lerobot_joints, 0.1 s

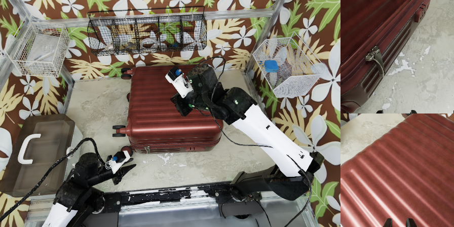R joints 41 78 94 -54 0 0, 282 -50 360, 57 54 -62, 67 -74 -2, 11. L joints -27 12 14 -33 31 21, 131 141 138, 41 -79 -46, -90 -44 -4, 21. Camera -112 -14 888, 53 -3 -85, -7 -100 -2
{"right_j1.pos": 41.5, "right_j2.pos": 78.2, "right_j3.pos": 94.4, "right_j4.pos": -53.6, "right_j5.pos": -0.2, "right_j6.pos": -0.3, "right_grip.pos": 12, "left_j1.pos": -27.0, "left_j2.pos": 11.8, "left_j3.pos": 14.3, "left_j4.pos": -33.4, "left_j5.pos": 31.1, "left_j6.pos": 20.6, "left_grip.pos": 23}

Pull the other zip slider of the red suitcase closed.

{"right_j1.pos": 41.2, "right_j2.pos": 77.5, "right_j3.pos": 92.4, "right_j4.pos": -54.3, "right_j5.pos": 0.8, "right_j6.pos": 0.4, "right_grip.pos": 12, "left_j1.pos": -26.1, "left_j2.pos": 10.9, "left_j3.pos": 15.4, "left_j4.pos": -30.7, "left_j5.pos": 29.1, "left_j6.pos": 20.2, "left_grip.pos": 24}
